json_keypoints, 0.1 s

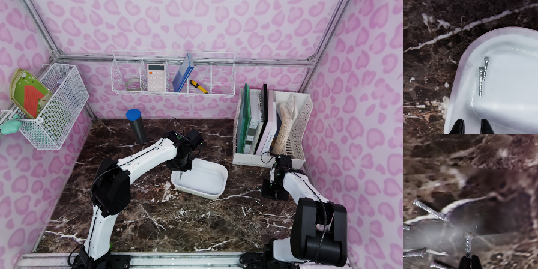R 249 -346 39, 16 2 -99, -27 -96 -6, 2. L 355 42 95, 22 12 -97, -4 -99 -13, 16. Camera -107 -46 876, 64 -1 -77, -1 -100 1
{"right": {"points": [230.1, -348.2, 157.1, 251.9, -335.3, 39.2, 245.9, -356.9, 37.9]}, "left": {"points": [328.2, 27.5, 211.5, 353.9, 23.7, 92.9, 355.6, 59.8, 97.7]}}

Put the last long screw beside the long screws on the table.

{"right": {"points": [229.6, -347.8, 149.2, 251.0, -336.4, 31.3, 245.6, -355.6, 30.1]}, "left": {"points": [320.5, 25.5, 173.8, 350.3, 25.8, 56.5, 349.0, 57.0, 60.5]}}
